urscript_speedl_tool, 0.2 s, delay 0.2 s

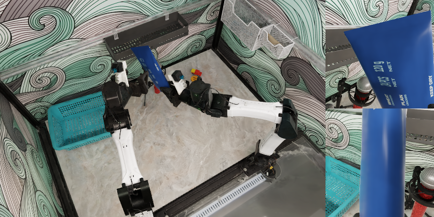R 3 835 628, -78 18 59, 60 1 80, 29. L -109 745 624, 36 6 93, 90 -29 -33, 90. Camera 1189, -1 85 53, 100 1 0

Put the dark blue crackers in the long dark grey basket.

speedl(in_tool([0.048, 0.181, 0.051, -0.26, 0.15, -1.17]), a=5) # right
rq_move(201) # right
speedl(in_tool([0.015, -0.047, 0.016, 0.02, 0.04, 0.24]), a=5) # left
rq_move(0) # left
